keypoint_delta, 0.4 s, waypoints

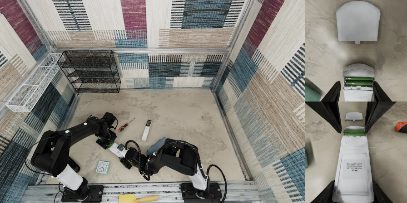R -184 875 305, -69 56 46, 56 0 83, 54. L -277 855 364, 0 100 -1, 55 1 84, 51. Camera 890, -1 77 64, 100 1 0

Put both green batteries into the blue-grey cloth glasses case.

R500500500510500515490500485 L500514502498499496503500503
